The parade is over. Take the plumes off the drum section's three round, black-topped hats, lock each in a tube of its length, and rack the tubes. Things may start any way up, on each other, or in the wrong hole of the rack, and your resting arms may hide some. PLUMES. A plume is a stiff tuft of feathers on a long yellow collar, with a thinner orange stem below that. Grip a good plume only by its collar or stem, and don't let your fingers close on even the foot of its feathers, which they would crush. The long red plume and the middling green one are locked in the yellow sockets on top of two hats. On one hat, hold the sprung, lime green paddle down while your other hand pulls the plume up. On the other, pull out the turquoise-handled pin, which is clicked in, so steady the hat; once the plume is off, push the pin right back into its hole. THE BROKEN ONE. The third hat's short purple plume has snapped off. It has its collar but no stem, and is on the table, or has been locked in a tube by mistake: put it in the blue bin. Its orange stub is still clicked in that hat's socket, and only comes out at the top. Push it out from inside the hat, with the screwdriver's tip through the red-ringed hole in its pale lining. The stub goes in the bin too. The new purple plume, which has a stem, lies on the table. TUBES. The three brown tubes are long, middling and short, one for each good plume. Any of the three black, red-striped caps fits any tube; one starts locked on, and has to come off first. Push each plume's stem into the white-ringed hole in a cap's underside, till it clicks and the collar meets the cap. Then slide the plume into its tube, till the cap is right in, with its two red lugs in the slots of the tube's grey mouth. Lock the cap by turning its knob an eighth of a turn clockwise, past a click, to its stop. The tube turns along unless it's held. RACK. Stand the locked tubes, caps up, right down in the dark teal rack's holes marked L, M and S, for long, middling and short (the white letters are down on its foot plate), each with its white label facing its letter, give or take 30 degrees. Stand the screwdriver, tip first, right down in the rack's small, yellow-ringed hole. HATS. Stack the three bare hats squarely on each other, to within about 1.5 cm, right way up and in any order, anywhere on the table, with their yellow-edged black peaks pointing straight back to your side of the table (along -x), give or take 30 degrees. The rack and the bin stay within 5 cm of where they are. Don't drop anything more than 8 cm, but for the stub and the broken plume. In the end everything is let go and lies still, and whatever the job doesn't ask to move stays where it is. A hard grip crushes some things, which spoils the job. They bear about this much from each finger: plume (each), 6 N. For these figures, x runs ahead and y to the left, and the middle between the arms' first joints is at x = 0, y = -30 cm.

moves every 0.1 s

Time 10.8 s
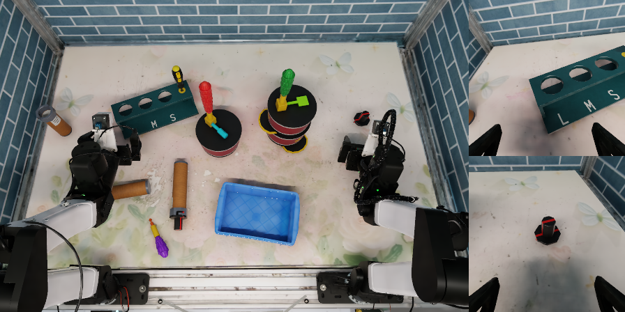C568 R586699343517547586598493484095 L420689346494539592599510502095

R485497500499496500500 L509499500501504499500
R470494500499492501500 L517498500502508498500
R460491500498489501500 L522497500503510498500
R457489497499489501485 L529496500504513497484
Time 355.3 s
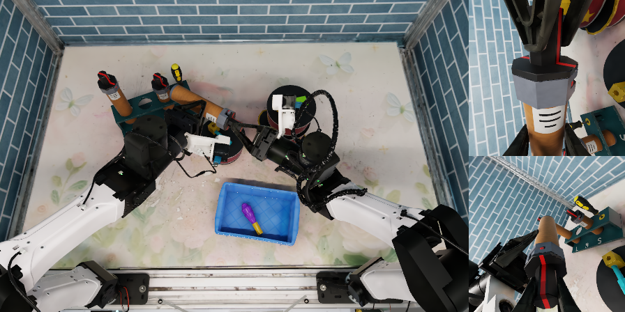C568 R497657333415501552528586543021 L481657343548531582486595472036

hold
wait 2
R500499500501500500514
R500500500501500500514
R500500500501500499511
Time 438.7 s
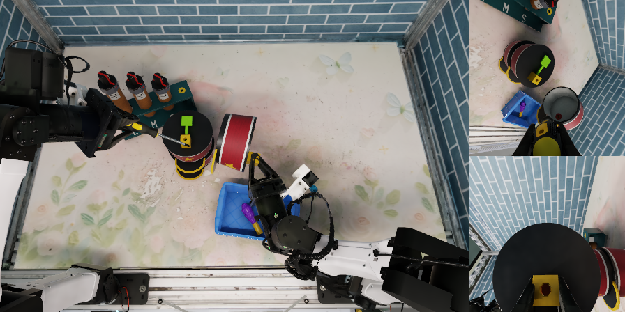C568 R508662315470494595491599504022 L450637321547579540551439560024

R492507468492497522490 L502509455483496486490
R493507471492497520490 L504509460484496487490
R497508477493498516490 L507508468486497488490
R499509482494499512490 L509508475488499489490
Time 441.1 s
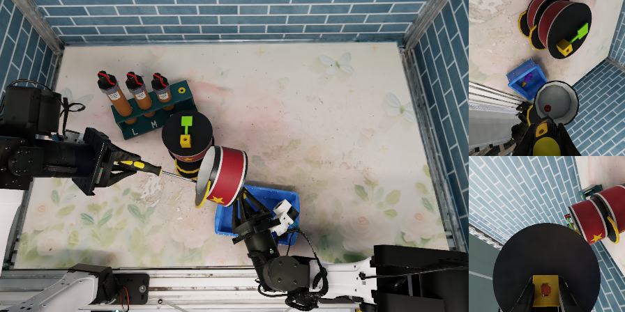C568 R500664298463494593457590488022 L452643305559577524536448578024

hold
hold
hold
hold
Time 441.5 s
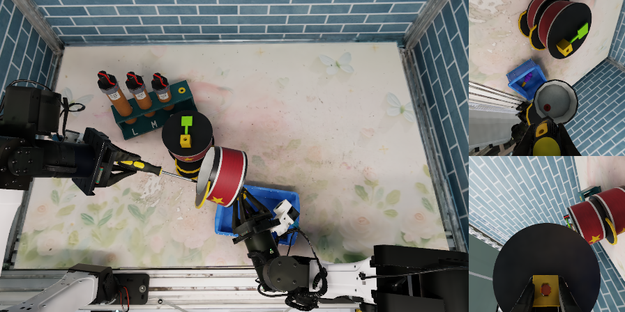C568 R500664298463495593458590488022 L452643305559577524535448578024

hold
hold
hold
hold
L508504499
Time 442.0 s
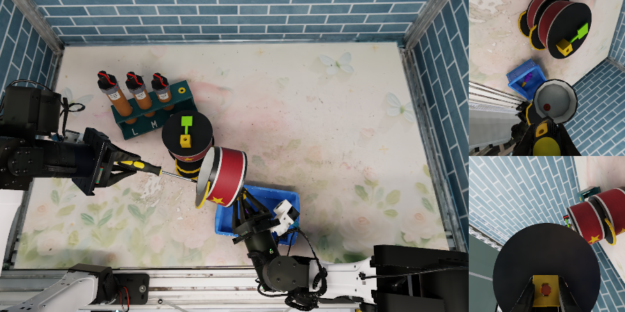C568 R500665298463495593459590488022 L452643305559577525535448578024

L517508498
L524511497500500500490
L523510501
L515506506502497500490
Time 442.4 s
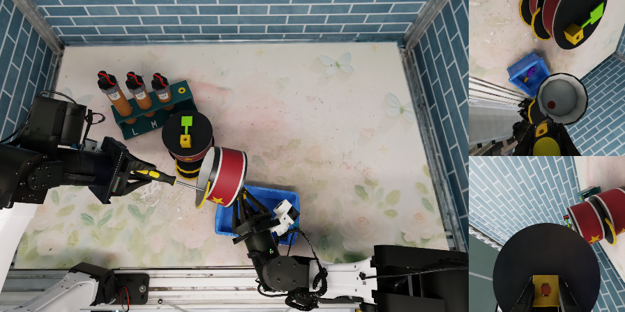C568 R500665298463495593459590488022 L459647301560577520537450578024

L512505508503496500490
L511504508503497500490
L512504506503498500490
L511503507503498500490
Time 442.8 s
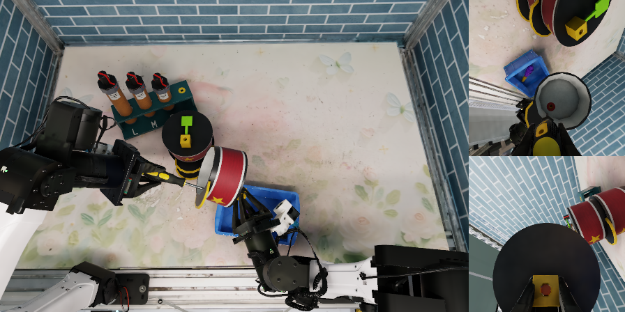C568 R500664298463495593459590488022 L463649301560577521537450579024

L507501507503497501490
L506501507503497501490
L506501506503498501490
L506502506503498501490
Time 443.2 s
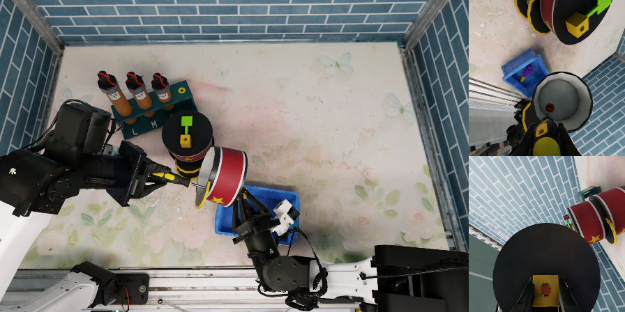C568 R500664298463495593459590488022 L466649301560577521536450579024

L506502506503499501490
L505501506503499501490
L504500506503499500490
L503500506503498501490
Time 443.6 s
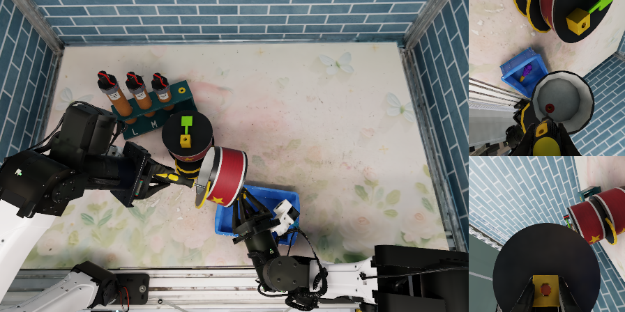C568 R500664298463495593459590488022 L467650301560577521536450579024

L502500506503499501490
L501499506503499501490
L500499506503499501490
L500499506503499500490
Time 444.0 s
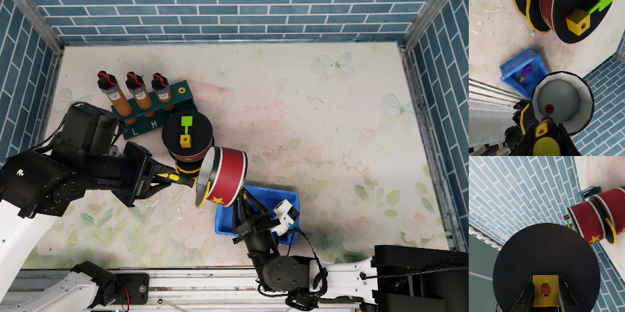C568 R500664298463495593459590488022 L467650301560577522536450579024

L500499505
L500500503
L500500502
hold
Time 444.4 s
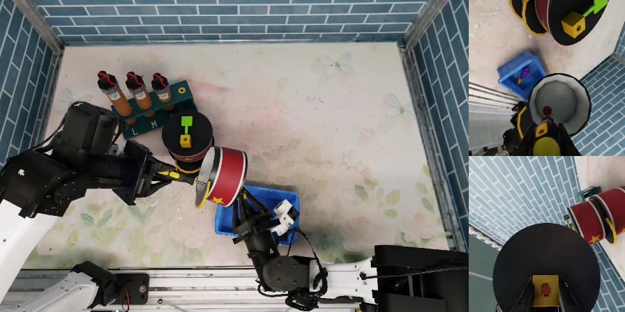C568 R500664298463495593459590488022 L467650302560577524535449578024

hold
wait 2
L501501500
L502503500
L503503500
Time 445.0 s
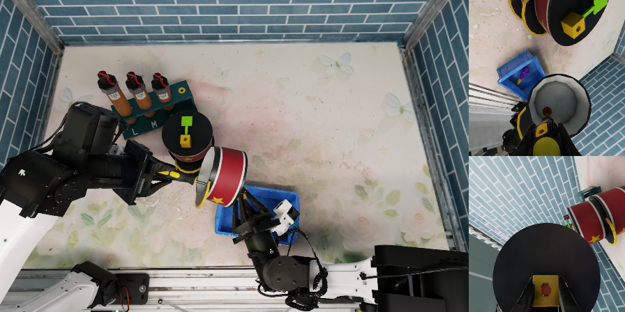C568 R500664298463495593459590488022 L468651302560577524535449578024

L504502500
L505501500
L505501500
L505502499
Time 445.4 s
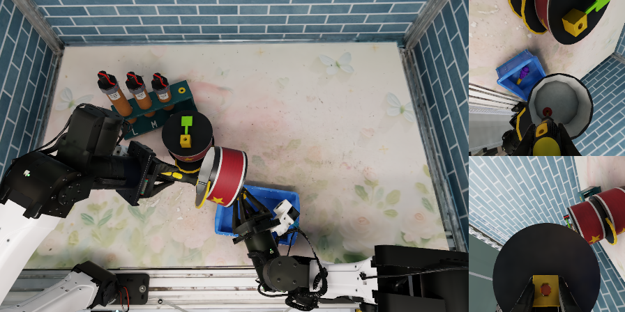C568 R500664298463495593459590488022 L469651302560577524535449578024

L506502499
L506502499
L505501500
L504500500
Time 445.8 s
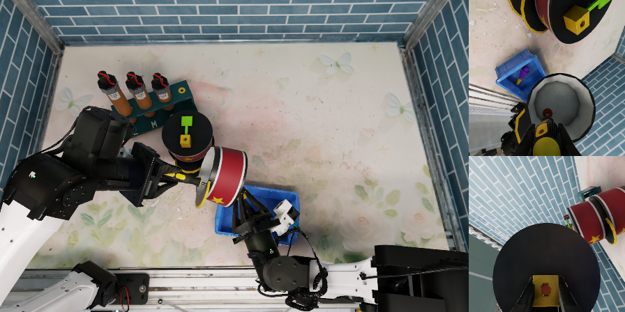C568 R500664298463495593459590488022 L470652302559577524535449578024

L502499500
L502499500
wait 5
L505501499
L508503498
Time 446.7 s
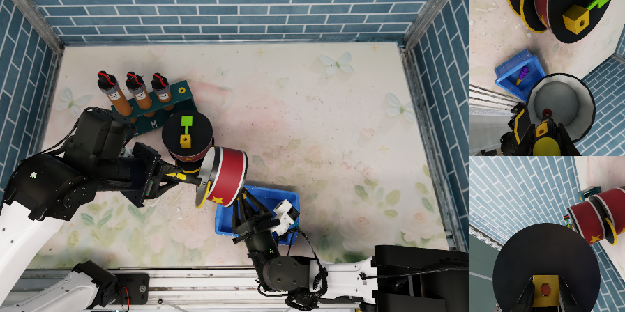C568 R501664298463495593458590488022 L471652302559577524535448578024

L511504498
L512506497
R497500499 L509505497
R498500499 L508505498
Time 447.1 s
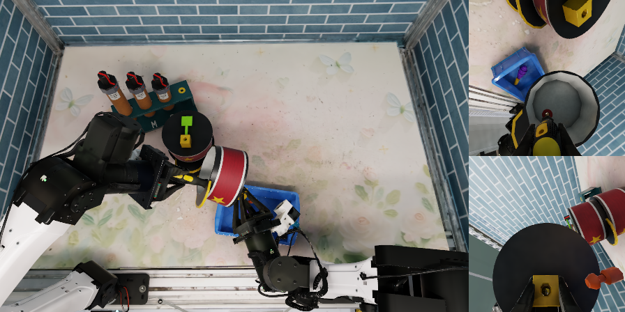C568 R501664298464495593458590489022 L474653301559577525535448578024

L508505498
L508505499
L508505499
L509505499
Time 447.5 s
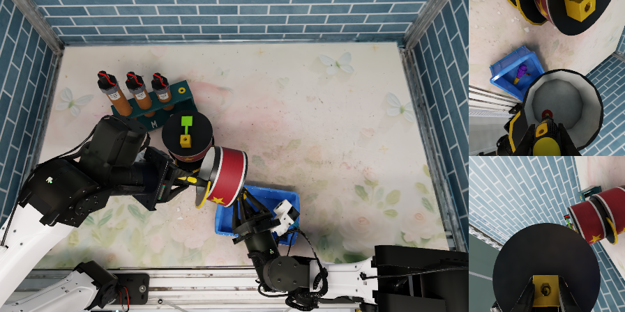C568 R500664298463495593458590488022 L476654301559577525535448578024

L509505499
L507504500
L504503500
L503503500
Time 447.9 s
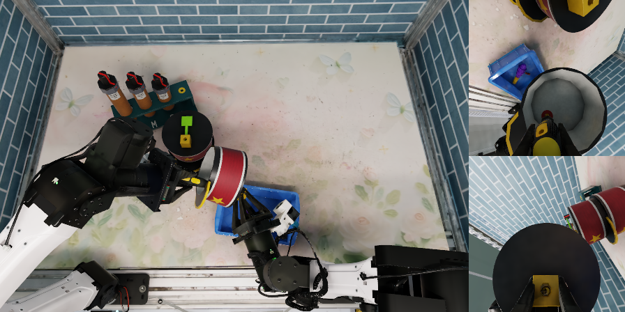C568 R500664298463495593458590488022 L477655300559577525535448578024

L502503500
L502502500
L501502500
L501502500
L501502500
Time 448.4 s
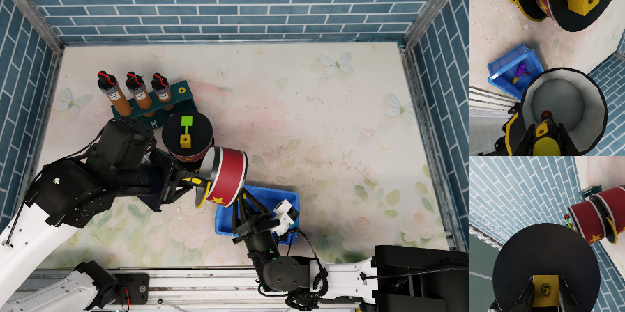C568 R500664298463495593458590488022 L478655301559577525535448578024

L501502500
hold
hold
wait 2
L488495502
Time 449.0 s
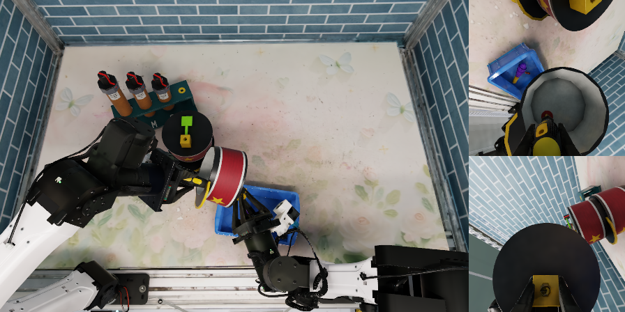C568 R500664298463495593458590488022 L478655301560577524535448578024

L477491504
L468486504
L463480504
L461477504503501502490
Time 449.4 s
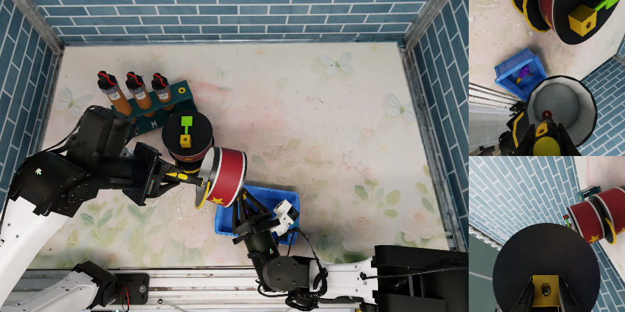C568 R500664298463495593459590488022 L469653303560577523533450580025

L461476503503502502490
L463478500502504502490
L465482496500505501490
L466484495499506501490
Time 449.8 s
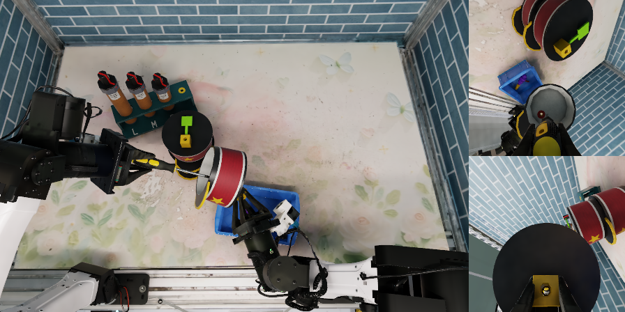C568 R500664298463495593459590488022 L456646307558577527531448580025

L467483493499506501490
R503495504502503494490 L474482495504507504490
R505490507503506487490 L481482496508507507490
R506486511504509480490 L488482502510507509490
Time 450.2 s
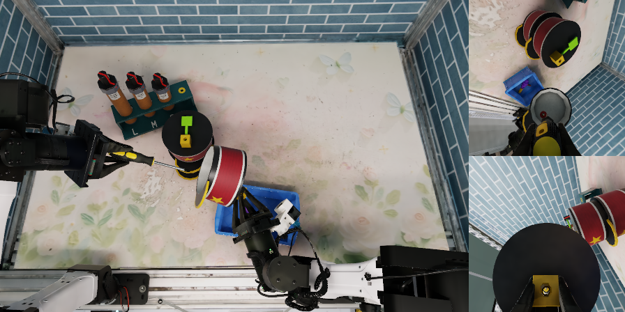C568 R500662298464495593462592490022 L448641309556577530535445576025

R507485513504511476490 L490482511512506511490
R507490515504512471490 L493484523512507513490
R508494516503512468490 L496487530512507515490
R507495517502511466490 L501488537513508515490
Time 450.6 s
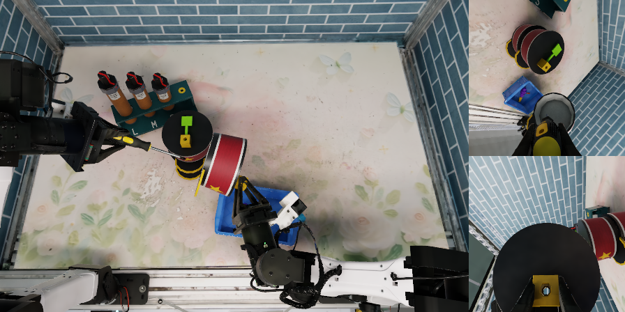C568 R501656302473498596480598497022 L448636317552578534545441567025

R507493517502511467490 L504488540514509515490
R506498512501508474490 L500490529512506512490
R506498512501508473490 L501490530512506512490
R507496513501508472490 L502491532513506512490
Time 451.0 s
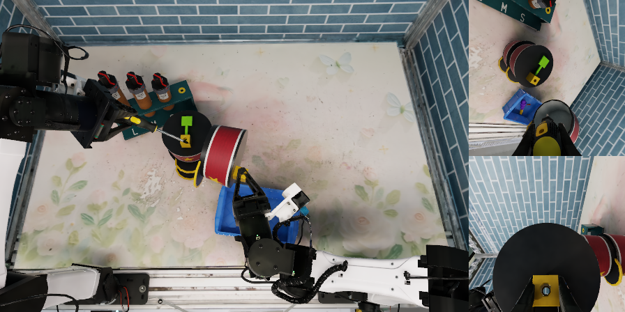C568 R502654306480502598503600499022 L450634326547580538556440557025

R507489517501509471490 L506490537515507513490
R507487518500509470490 L506493538517508514490
R507488518499508468490 L504494535517507514490
R507490517499507467490 L502492534519507514490
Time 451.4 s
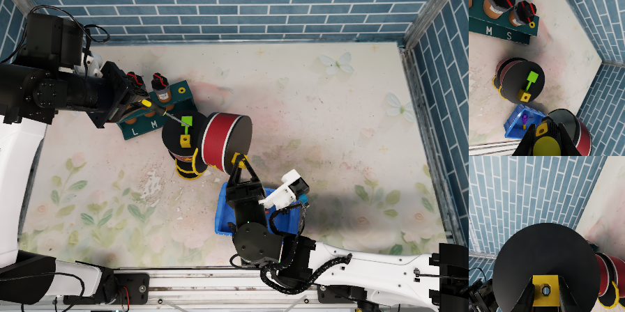C568 R502648311487505599525597499022 L454635336543580542566440545025

R508492516498505466490 L501492533519507515490
R508493516497504466490 L501493532520507515490
R507492516496502466490 L501494532519508515490
R506492515496501467490 L500495532519507515490
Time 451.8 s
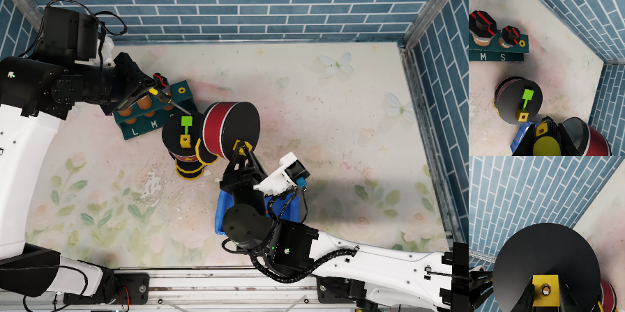C568 R503644316493509599550586495022 L457635344539577550576442531025

R505494514495498467490 L499500533518507516490
R505496514494497467490 L499502533517507517490
R505496513492496467490 L499504535516507518490
R505496513492495468490 L499505537516507518490
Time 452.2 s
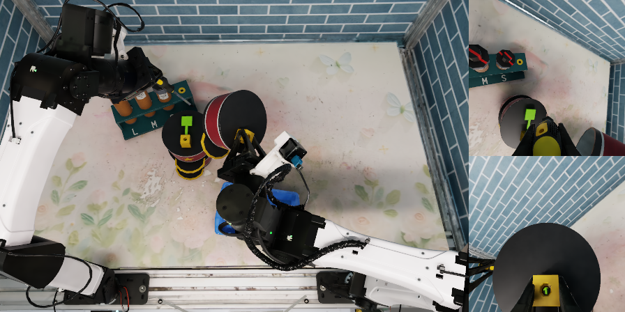C568 R504640320494516599571570493022 L458638352533576556585450517025

R507498511491493469490 L499506540515507519490
R508502511490492469490 L498505542514507520490
R511503510489491469490 L498504544512507520490
R513500508489490471490 L498501546512507520490
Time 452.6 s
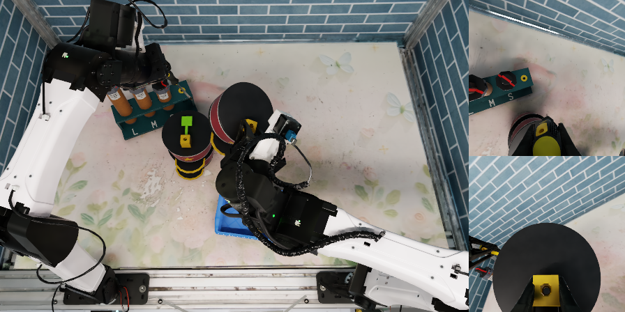C568 R506638324493526596587549493022 L460645363527577558593463507025

R520501507489490472490 L497500544511508520490
R526501505489489472490 L497502541509508521490
R533504505489489473490 L496507537507508522490
R536505505490489474490 L495513531504507522490
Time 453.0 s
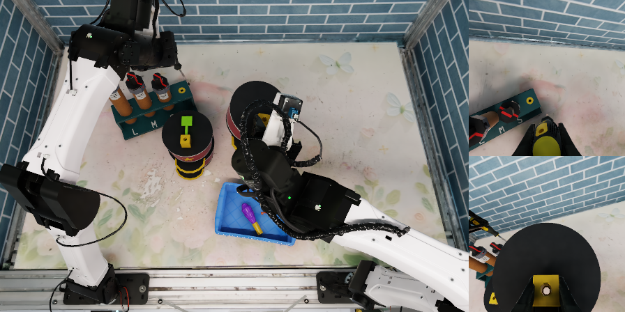C568 R513639327493538592597525497022 L462649376520577560597478496025

R526505503492491481490 L493509518502505517490
R517510505493492483490 L491509513501504516490
R510513508493493485490 L491506510501504514490
R509513511494494486490 L492505511501503514490
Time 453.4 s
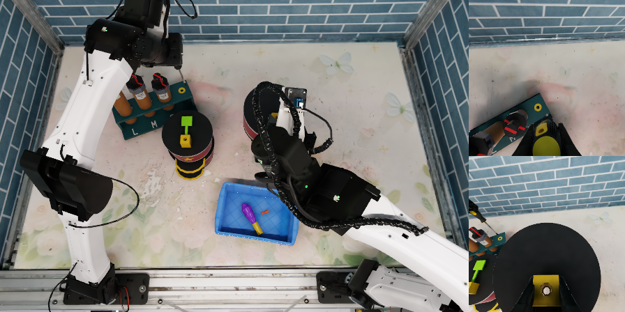C568 R520642329493546589600509503022 L462655381514580558599489490025

R509512512495496488490 L493505509501503512490
R504507508496497492490 L493507505501501510490
R501503504498497495490 L492506501502500508490
R500499502499498497490 L492503501502499506490
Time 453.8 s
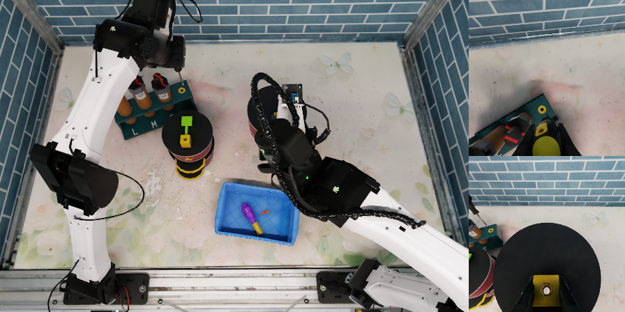C568 R521645331494550586600501507022 L461661382511583555599495488025

R501498502 L493499502503499505490
R502498503 L494489504506499504490
R502497503 L494489504507499504490
R502497503 L494491502506499504490
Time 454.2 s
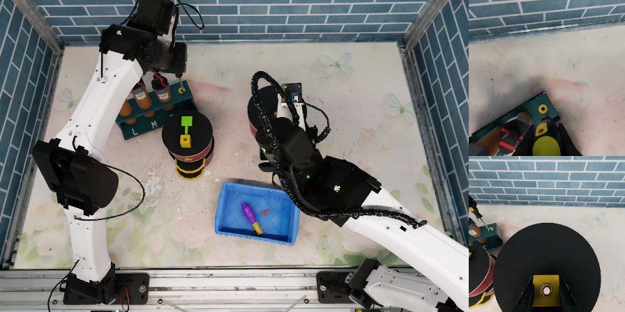C568 R521644331494550586600500507022 L461665382510584553599496488025

R501499502 L494487502507499503490
L494484502507499503490
L494484502506499503490
L494484503506499503490
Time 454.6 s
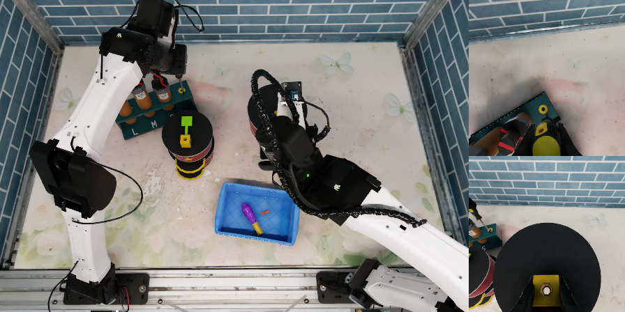C568 R521644331494550586600500507022 L461665382510583554599496488025

L494484503506499503490
L494484503506499503490
L494484503506499503490
L494484502505499503490
L496485501504499502490
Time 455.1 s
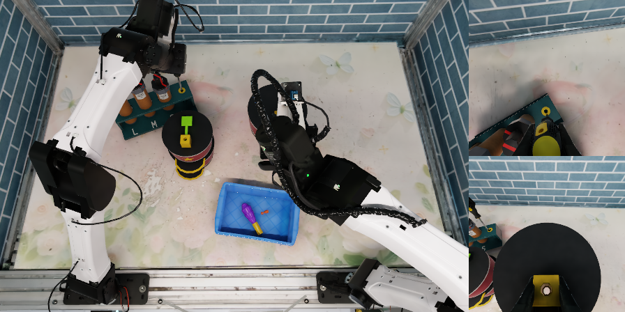C568 R521644332494550586600500507022 L460664382508582556599498488025

L497487500503499501490
L499490500
L500494500
L501496500
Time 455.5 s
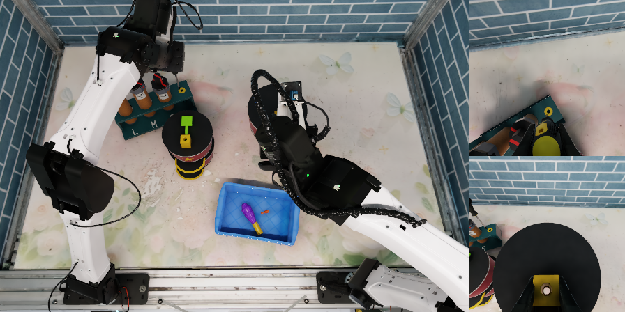C568 R521644332494550586600500507022 L459662382507581558599500489025

L502497500
L502498500
hold
L500503499
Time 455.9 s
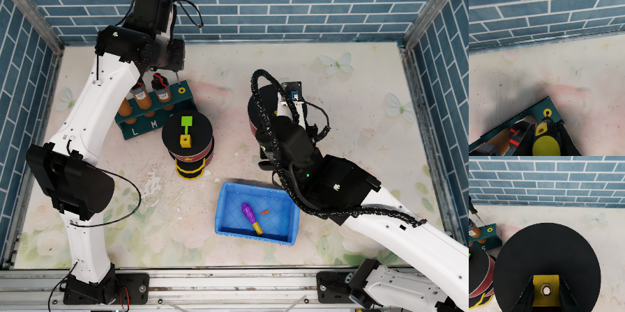C568 R521644332494550586600500507022 L460660383507580559599499488025

L499503498
L499503499
L499503499
L500503500
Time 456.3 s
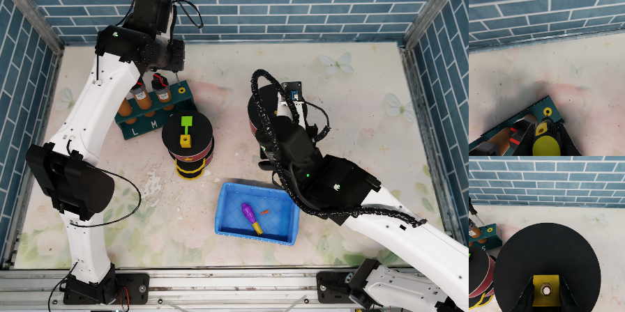C568 R521644332494550586600500507022 L460660382507581559599499488025

L500502500
L500502500
L500502500
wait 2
L501504502
L501506504
L502508505
L502509505
L502511505
L502511505
L502512505
L502513504
L501513503
